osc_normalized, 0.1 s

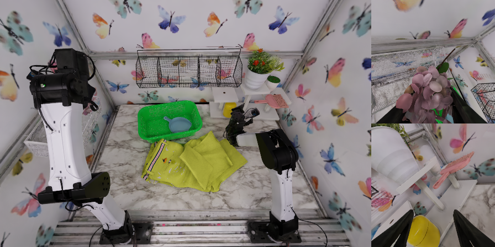R 564 -294 161, 77 -63 1, -51 -63 -59, 72. L 352 441 438, 50 63 -60, 87 -36 35, 60. Camera -51 60 798, 63 0 -77, -1 -100 0

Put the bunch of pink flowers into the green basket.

[0.018, -0.010, 0.013, 0.033, -0.051, -0.087, -0.29, 0.000, 0.000, 0.000, 0.004, -0.001, 0.006, -0.16]
